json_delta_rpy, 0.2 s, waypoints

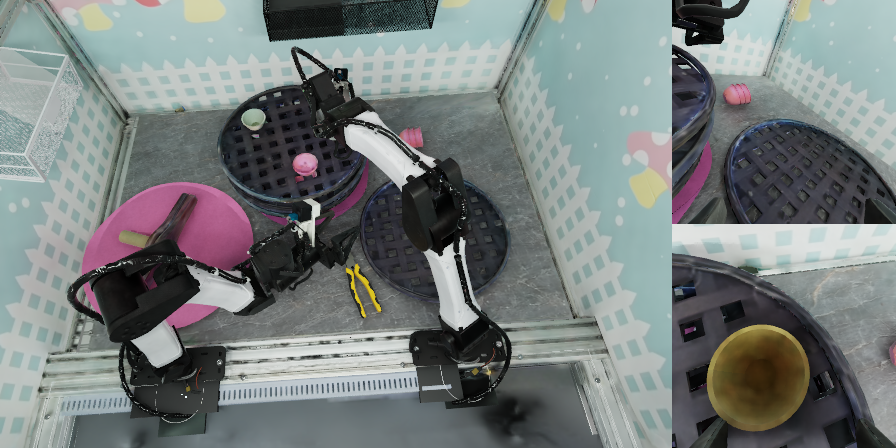R 519 -86 165, 68 -11 -72, -15 -99 1, 74. L 247 -68 152, 65 -76 -5, -70 -62 36, 79. Camera -139 -50 899, 46 -1 -89, -6 -100 -2

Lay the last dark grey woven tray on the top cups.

{"right": {"position": {"x": -106.6, "y": -144.9, "z": 11.2}, "rotation": {"roll": 3.0, "pitch": 3.7, "yaw": -1.4}, "grip": 0.66}, "left": {"position": {"x": 29.1, "y": -1.1, "z": -68.9}, "rotation": {"roll": 25.3, "pitch": 10.3, "yaw": 14.1}, "grip": 0.72}}
